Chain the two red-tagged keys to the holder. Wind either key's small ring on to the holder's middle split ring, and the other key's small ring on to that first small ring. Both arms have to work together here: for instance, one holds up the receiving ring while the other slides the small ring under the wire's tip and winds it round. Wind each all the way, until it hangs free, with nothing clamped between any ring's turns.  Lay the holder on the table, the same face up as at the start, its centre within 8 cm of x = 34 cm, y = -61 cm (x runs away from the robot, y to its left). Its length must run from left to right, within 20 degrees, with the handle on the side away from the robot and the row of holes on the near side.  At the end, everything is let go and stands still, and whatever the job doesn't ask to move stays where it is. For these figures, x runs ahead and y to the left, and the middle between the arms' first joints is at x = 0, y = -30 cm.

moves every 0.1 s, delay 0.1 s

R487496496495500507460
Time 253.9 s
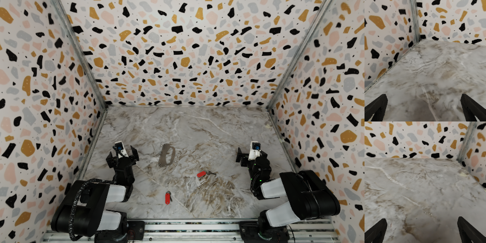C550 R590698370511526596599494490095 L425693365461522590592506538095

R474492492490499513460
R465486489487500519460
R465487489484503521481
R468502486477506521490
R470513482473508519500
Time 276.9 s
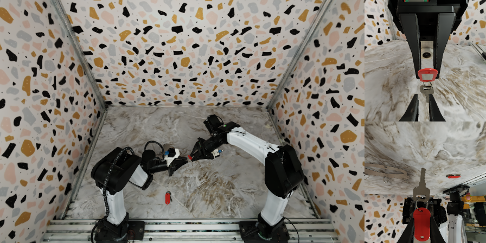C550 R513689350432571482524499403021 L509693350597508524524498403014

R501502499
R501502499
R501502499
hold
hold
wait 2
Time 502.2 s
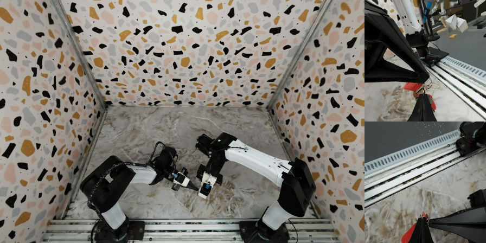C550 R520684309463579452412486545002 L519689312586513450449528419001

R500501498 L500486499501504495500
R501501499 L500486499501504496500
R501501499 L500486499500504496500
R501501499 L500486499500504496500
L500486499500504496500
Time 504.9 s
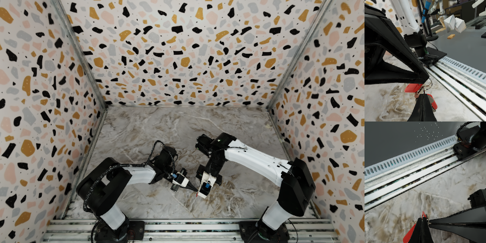C550 R519683308461577449412486546002 L518688311585514450448526419001

R504504502502499498500 L501486500502503494499
R503504502502499497500 L501486500503503494500
R504504502502499497500 L501486500503503494500
R504504502503499497500 L501486500503503494500
R504504502503499497513 L501486500503503494500
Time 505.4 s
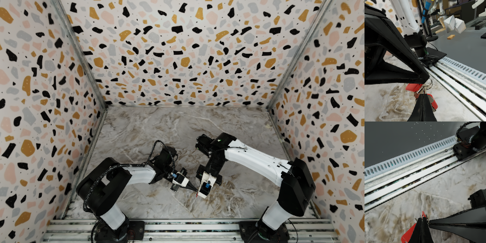C550 R519683308461577449412486546002 L518688311585514450448526419001

R504504502503499497513 L501486500503503494499
R504505503503499497509 L500488499502503494500
R506506506504500496500 L497500491497504499500
R507507508505500496500 L496506487494504501500
R507507507505500496500 L496507487493504502500
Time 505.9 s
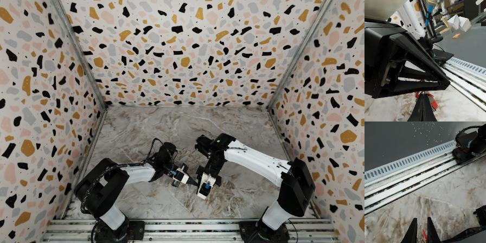C550 R518682306460575447412485545014 L519683315587512452451537421001

R506507507505500496500 L495506488493504502500
R506506506504500496500 L496505491494503501500
R506504507504500497500 L497503492495503501500
R507501508503500497500 L497502493496503500500
R507499509502500498500 L499500495498503500500
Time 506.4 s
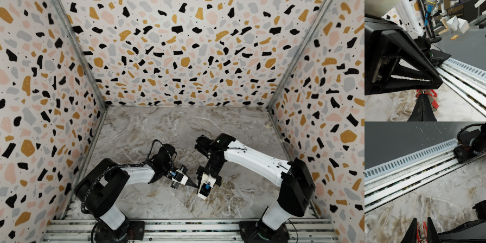C550 R519683306461576448411485544014 L518684314587511451451533419001

R508497511502501498500 L499500495498503500500
R507498511502502497500 L499500496
R506499509501502497500 L500500498
R505501508501501497500
R504501508501501497500
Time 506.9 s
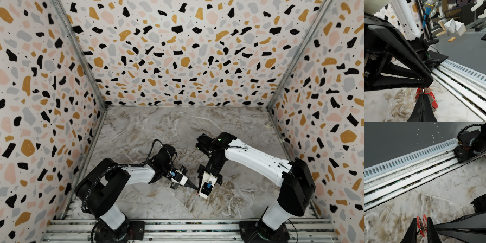C550 R520682307462576448411485543014 L518685312585510449448530420001

R504502508501502497500 L502499501
R504502508501502498500 L502499502
R502502507 L501498502
R498500501 L502500506503497500500
R494495496498499503500 L503503510503494502500
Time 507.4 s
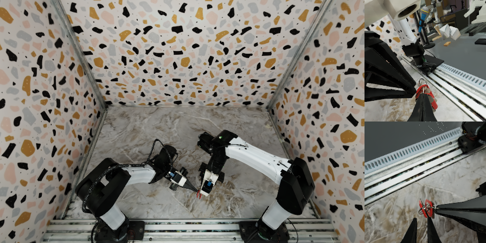C550 R523684311465580451411489545014 L517683310583507444445530422001

R493494495498499504500 L503504510503494502500
R494494495498499504500 L503505509503495502500
R495495496498500503500 L503505507502495503500
R495495496498500503500 L502505506501496503500
R496496496 L501504504501497502499
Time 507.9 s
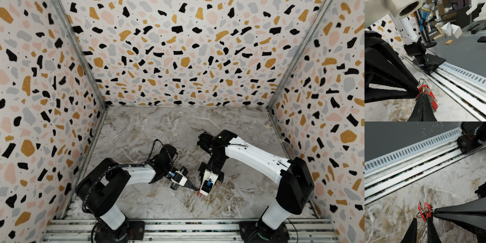C550 R522683311465580451412488545014 L518683311584509446447532422001

R497497497 L500502503
R498497498
R499498499
R499498499
R499498499
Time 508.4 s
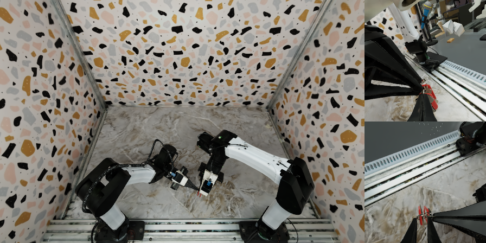C550 R522683310464579450412488545014 L518684311585510448447531421001

R499498499
hold
hold
hold
L501498499
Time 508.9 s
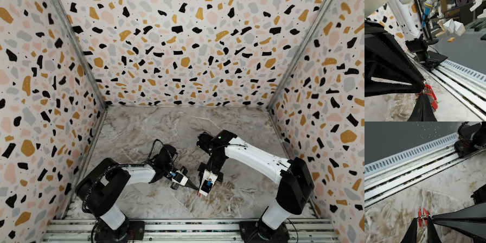C550 R521682310463578450412487545014 L518685312585511449448530420001

R502501501 L501498499
R502501501 L500498499
R504497503 L500498499
R505494505 L500498499
R506493506506505495500 L500498499
R507495504510509489500 L500498499
R509497503514515486500 L500498499
R508499504517519486500 L500498499
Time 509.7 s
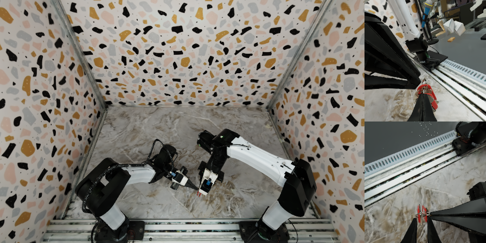C550 R521679310463582457414487549014 L518685312585511449448531420001

R508502505517524488500 L500498499
R508507507517527490500 L500498499
R507509508516529493500
R504508510516530496500
R502507512515531500500
